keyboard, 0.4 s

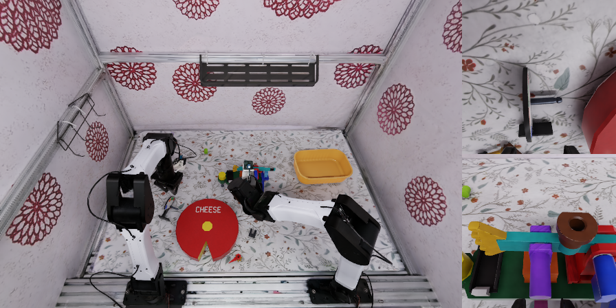R 61 762 492, -4 51 86, 100 2 3, 23. L -235 786 461, -1 98 -17, 93 -5 -37, 32. Camera 885, 0 77 64, 100 0 0

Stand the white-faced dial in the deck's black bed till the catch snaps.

R> d1 f1 x1 L> d2 r1 w1 i1
